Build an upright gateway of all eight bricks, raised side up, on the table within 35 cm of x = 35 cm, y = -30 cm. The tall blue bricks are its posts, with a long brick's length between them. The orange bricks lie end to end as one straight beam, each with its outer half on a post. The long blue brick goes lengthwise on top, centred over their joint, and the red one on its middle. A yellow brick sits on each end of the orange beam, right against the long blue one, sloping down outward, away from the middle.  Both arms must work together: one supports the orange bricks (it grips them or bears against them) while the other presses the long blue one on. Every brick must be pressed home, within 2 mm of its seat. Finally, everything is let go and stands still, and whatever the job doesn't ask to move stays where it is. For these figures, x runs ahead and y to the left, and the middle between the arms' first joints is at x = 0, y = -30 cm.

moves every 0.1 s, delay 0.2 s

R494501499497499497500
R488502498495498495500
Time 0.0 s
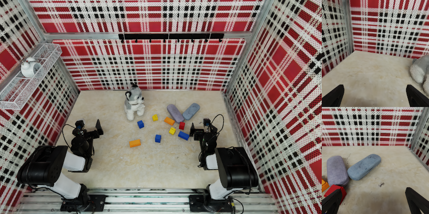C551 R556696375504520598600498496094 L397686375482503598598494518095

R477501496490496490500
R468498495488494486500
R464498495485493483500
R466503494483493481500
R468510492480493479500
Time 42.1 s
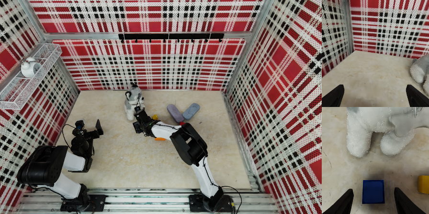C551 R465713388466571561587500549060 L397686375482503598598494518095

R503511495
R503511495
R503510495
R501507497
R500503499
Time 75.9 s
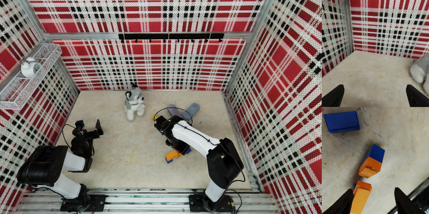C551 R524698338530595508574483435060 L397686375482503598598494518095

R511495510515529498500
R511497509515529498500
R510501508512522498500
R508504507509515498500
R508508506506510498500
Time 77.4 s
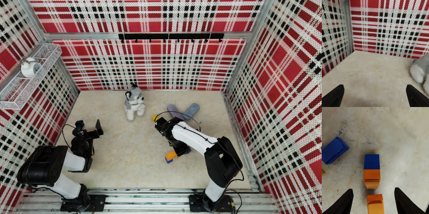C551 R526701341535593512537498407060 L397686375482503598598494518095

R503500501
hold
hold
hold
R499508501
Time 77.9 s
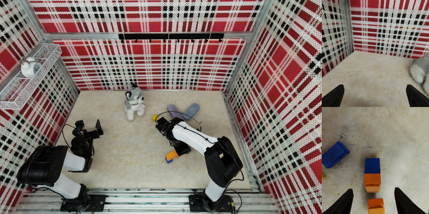C551 R528701341537592513536499407060 L397686375482503598598494518095

R500515502
R500517502
R499517502
R498515503
R498513502
R498512502
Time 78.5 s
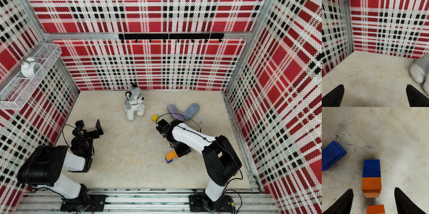C551 R528706341537592513535499406060 L397686375482503598598494518095

R498511502
R498511501
R499511501
R499510500
R499507501
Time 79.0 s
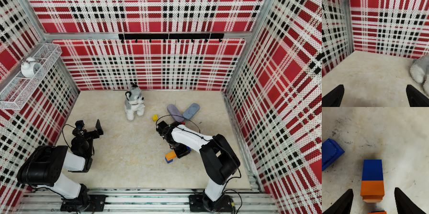C551 R528710342537592513535499406060 L397686375482503598598494518095

R499504500
R499502500
hold
R500502499
R500502499
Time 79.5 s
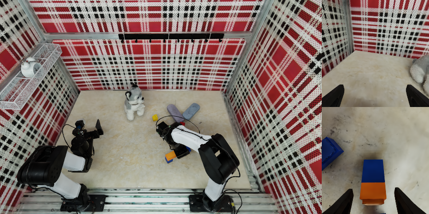C551 R528712342536592514535500406060 L397686375482503598598494518095

R500502499
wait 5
R500500500500500500460
R500500500500500500460
R500500500500500500460
R500500499500500500470
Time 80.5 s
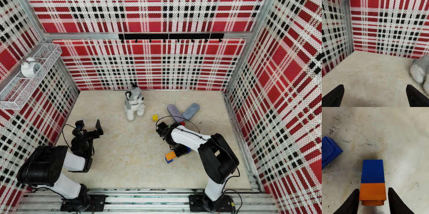C551 R528712342537592513536499407036 L397686375482503598598494518095

R500500500500500500471
R500500500500500500471
R506491502
R510483505
R517475508499500503490
R520467511498500507490
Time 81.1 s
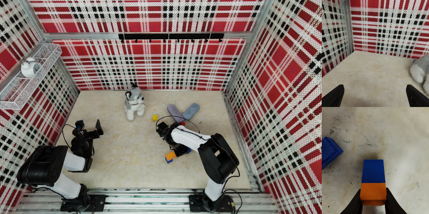C551 R529712342537592513536499407029 L397686375482503598598494518095

R513468510497498513490
R506474506495496517490
R499483501493495519490
R496488499492494520490
R493488500493494522490
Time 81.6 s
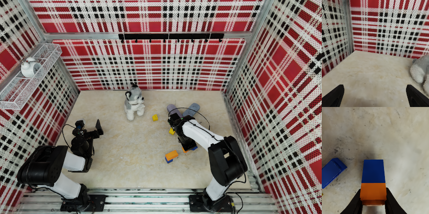C551 R537706345529595507533497406029 L397686375482503598598494518095

R492486501494495523490
R491485502495495523490
R490484502496495523490
R490485502496495523490
R491485502495495523490
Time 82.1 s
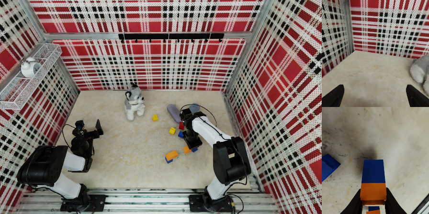C551 R539706344507600495536493407029 L397686375482503598598494518095

R491486502495495523490
R490488501495495523490
R490492499494495523490
R490492499494495524490
R486495497495496523490
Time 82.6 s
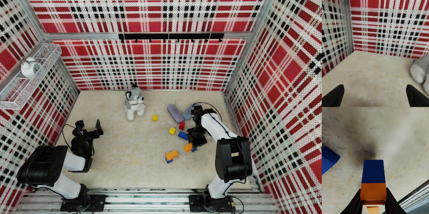C551 R540704344483598487539495408029 L397686375482503598598494518095

R482498494495496522490
R483496495497497516490
R482499494498497511490
R484501494499499507490
R485503494500499506490
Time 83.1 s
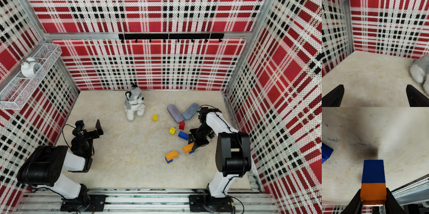C551 R538705343465591480543497410029 L397686375482503598598494518095

R485503497501500505490
R486501500502500504490
R486500503502501504490
R485499504502501504490
R487499503502502504490
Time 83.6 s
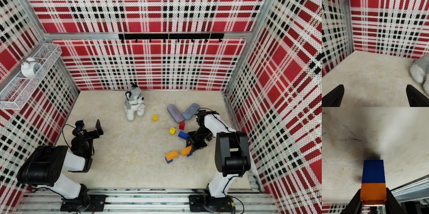C551 R535708341463590478545496411030 L397686375482503598598494518095

R489499502501502503490
R491497502501502503490
R492496503501501503490
R492495502501501503490
R493495502501501503490
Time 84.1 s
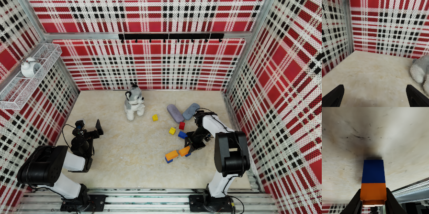C551 R534709341462590479545497411030 L397686375482503598598494518095

R494496502501501503490
R496496502
R497496502
R498497502
R499497501
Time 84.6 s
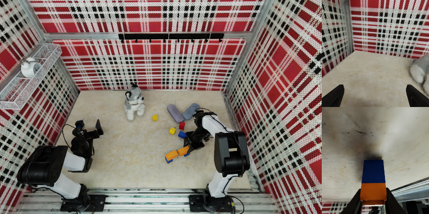C551 R532709341460589479544498410030 L397686375482503598598494518095

R500498502
R500498502
R500498502
R497498502
R494498502
R491498503
R491498503
R494500504
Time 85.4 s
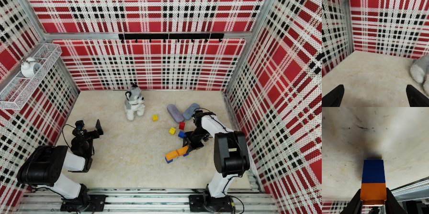C551 R530709341460589479544498410030 L397686375482503598598494518095

R497501504
R499503503
R500505502
R500505501
R500505500
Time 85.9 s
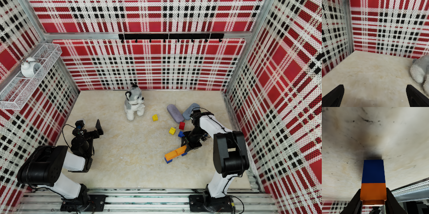C551 R529709342460589480544500410030 L397686375482503598598494518095

R501505499
R501505498
R501505497
R501505497
R501504497
R501504497
R501504497
R501503498
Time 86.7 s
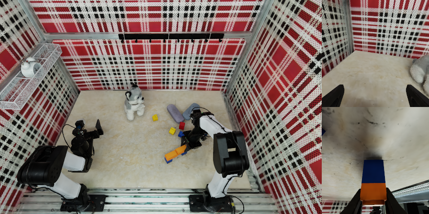C551 R529709343460590481544501410030 L397686375482503598598494518095

R500503499
hold
hold
hold
hold
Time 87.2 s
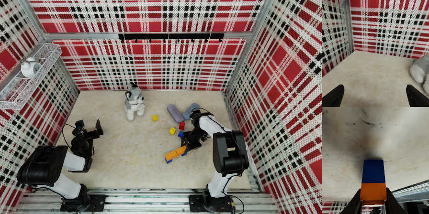C551 R529710342460589480544499410030 L397686375482503598598494518095

hold
R499500499
R497500499
R497500499
R498499499
R498499499
R498500498
R499500498
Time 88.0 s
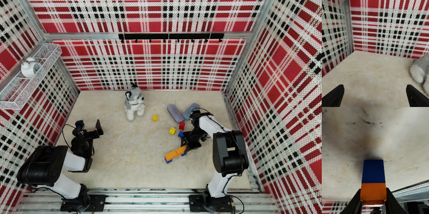C551 R528710342460589480543499410030 L397686375482503598598494518095

R499499499
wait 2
R500499499500500500540 L509501496497502501500
R501499500500500500540 L519502493494505501500
R501499500500500500536 L531503487490508502500
R501498502 L539506483487511503500
R501498502 L537514482484510503500
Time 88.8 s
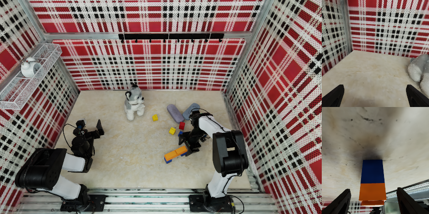C551 R528710341459589479544499410069 L400685374485504599599494515095

R501490502 L536523482481510505500
R501482502 L536528481480511505500
R501475502 L536526481481511506500
R501470505504495500500 L537520481484512505500
R502468506506491499500 L539516482485513505500
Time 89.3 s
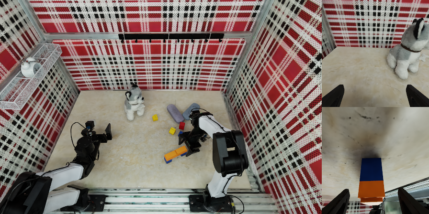C551 R528709341460589478544498410071 L417684368502515599600497499095

R502468506507488499500 L538511484487513504500
R502477505507485498500 L539507484489513503471
R503486504507482498500 L539506483491514502471
R504492504508481498500 L539505483492514502485
R504497506508481498500 L540503483494514501500
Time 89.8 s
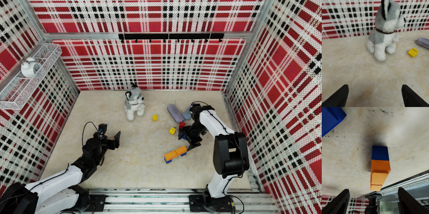C551 R528699344462590480552504415071 L433689360520530593598501479074

R504500508508480498500 L542500484495515500500
R503502510508480498500 L542499484496516499500
R503503511508480498500 L543500484497516498500
R503505511507480498500 L545501483497517498500
R503505512507480498500 L546500483498518497500
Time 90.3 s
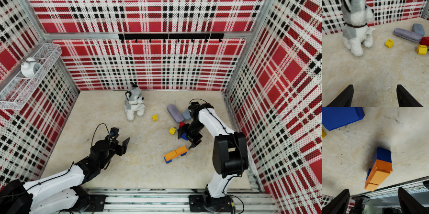C551 R528698346467592481569510429071 L449690353537537585591502459066

R502505513507479497474 L547495485500518495500
R502505513507479497474 L549491486503518493500
R502505512507479498486 L550489485504518492500
R503505512507480498500 L551487485506518491500
R503505513507479498500 L551484485507518490500
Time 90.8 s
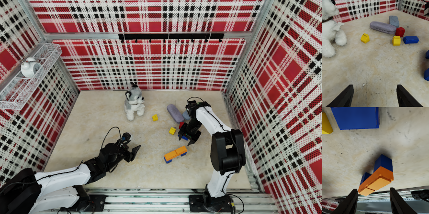C551 R529700348473594481584513447046 L465695345555541573580499440066

R502505514507479498500 L551482486508518490500
R502505515507479498500 L551482485509518489500
R502506515507479497500 L552481484510518488500
R502505515507479497500 L551482484510517488500
R501505516507479498500 L550486483511517487500
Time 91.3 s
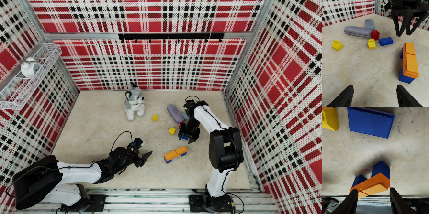C551 R530701350479596481594514468046 L482697339571535561566497425066

R502505516507479498500 L549488484512516486500
R502506516506479498500 L547492483512516486500
R501506516506478498500 L541500490511512487500
R501506517506478497500 L534505498509508488500
R501506516506479498500 L528511503507505490500
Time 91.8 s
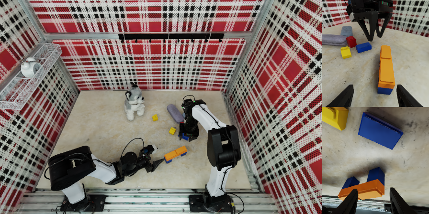C551 R530702353485597482599513491046 L499702332584526548550498414066

R501506518506476497500 L527507506506503492500
R502507519505474497500 L529501507505503493500
R501508520505471496500 L527495506505503494500
R502508519505470496500 L521497505504503496500
R502508518504469496500 L512501500502502498500
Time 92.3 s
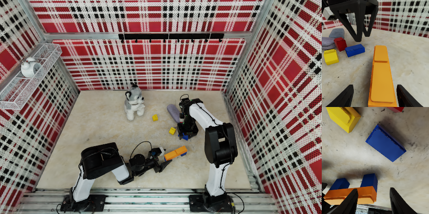C551 R531704357492598484598511518046 L509709335587518546547498412066

R503507519504469496500 L507503497
R502507520503469496500 L504502496
R503508519502469496500 L504501496
R502508518502469496500 L504501497
R503508516501470495500 L504501497
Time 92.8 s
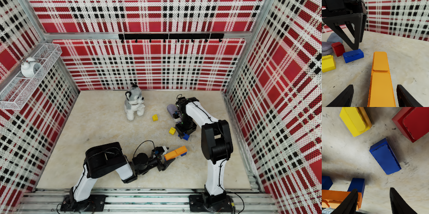C551 R531706361501599486586506551046 L512709336587515546547499412066

R502506514501476496500 L503501497
R501505514501478496500 L503499498
R502506514500478497500 L502499498
R501506513500480497500
R501506513499482497500
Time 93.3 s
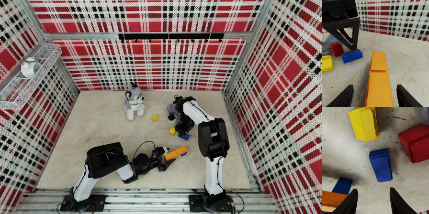C551 R532708365509599488567503574046 L513709336588515546546499411066

R501506511499483497500
R500505510499487497500
R501504506499491498500
R500503505500495498500
R500503504500497499500
